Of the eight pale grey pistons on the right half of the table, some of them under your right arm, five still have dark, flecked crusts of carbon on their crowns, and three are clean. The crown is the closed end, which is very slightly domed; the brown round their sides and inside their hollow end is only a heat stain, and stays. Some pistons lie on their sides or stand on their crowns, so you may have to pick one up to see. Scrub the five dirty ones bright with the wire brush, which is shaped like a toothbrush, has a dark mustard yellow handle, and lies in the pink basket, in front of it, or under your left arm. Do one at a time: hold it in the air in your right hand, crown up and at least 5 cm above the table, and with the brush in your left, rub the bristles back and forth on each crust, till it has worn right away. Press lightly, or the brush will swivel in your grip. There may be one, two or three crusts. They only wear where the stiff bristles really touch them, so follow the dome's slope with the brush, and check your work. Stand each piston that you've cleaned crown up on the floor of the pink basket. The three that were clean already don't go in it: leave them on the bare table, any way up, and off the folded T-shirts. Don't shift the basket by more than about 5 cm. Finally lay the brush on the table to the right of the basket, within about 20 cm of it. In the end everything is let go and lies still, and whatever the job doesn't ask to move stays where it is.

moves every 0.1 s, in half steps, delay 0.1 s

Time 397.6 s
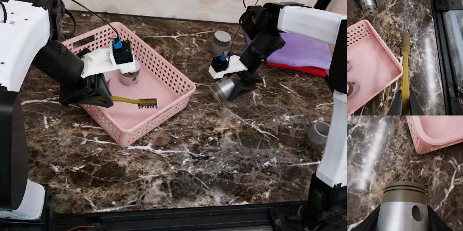C550 R569660408459589481457499590055 L495625360567574507513498401010

R467476408480518592490
R475498423485516575490
R481516440487514559490
R480524471494508542490
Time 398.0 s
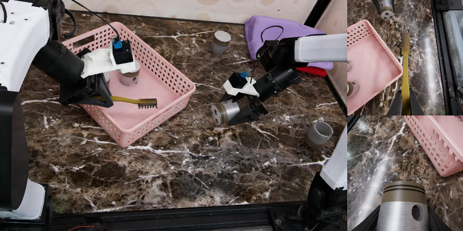C550 R569664391431568475467501594055 L495625360567574507513498401010

R483526489495506532490
R485520504496504524490
R490520499491504521490
R493512493491504517490
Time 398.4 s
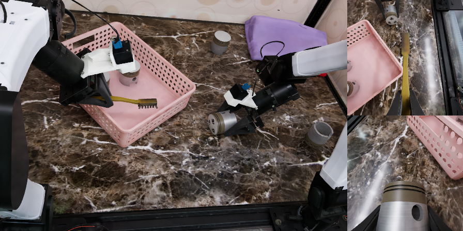C550 R568669388426562475468499595055 L495625360567574507513498401010

R493502493491504517490
R491496495491504517490
R491494495491504517490
R493494495491504517490
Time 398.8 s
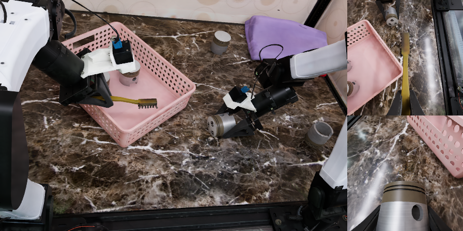C550 R568671388425562476468499595055 L495625360567574507513498401010

R493494493489504517490
R493494493490504515535
R493494495492502511535
R495492495497502508530
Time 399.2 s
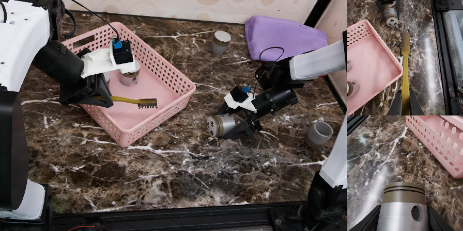C550 R567671388422557475469500595073 L495625360567574507513498401010

R498498498
R507474479488500488500
R515446466479500477500
R521412479487502466500
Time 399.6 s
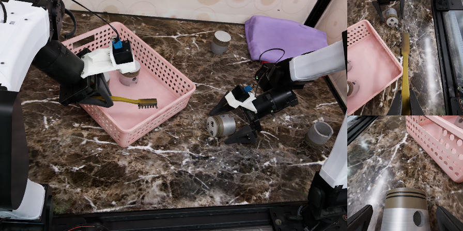C550 R567669386420554473470503595089 L495625360567574507513498401010

R527386506502506458500
R525396522519506442500
R527420522525506429500
R529470508525506415500
